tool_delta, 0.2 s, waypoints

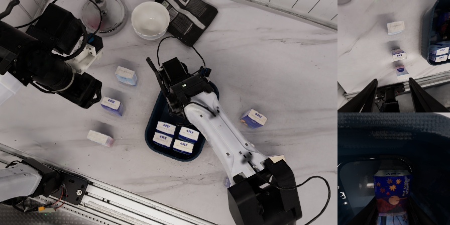R 73 730 166, 17 98 9, 92 -12 -38, 44. L -200 577 179, 13 99 3, 87 -10 -48, 65. Camera 751, 0 98 22, 100 0 0

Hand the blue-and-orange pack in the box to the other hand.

R503504473500500500493 L500500500500500500501
